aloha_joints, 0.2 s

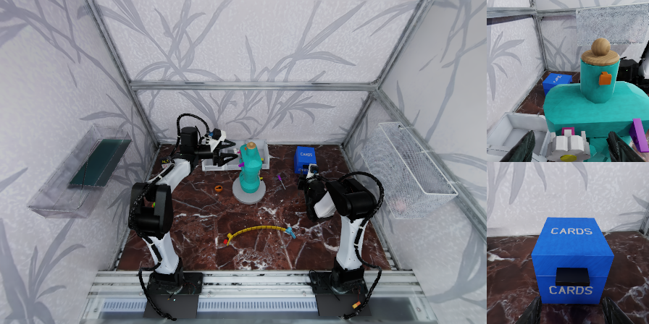R joints 10 121 36 77 17 2, 469 -272 81, 98 -11 -15, -11 -99 0, 52. L joints -6 106 80 6 70 22, 440 92 279, 19 -97 -13, -98 -19 -4, 60. Camera -120 57 887, 63 -1 -77, 0 -100 1
[-0.103, 1.849, 1.390, 0.112, 1.224, 0.382, 0.67, 0.175, 2.114, 0.628, 1.345, 0.294, 0.035, 0.58]

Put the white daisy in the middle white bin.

[-0.103, 1.870, 1.384, 0.112, 1.219, 0.368, 0.67, 0.175, 2.114, 0.628, 1.345, 0.294, 0.035, 0.58]
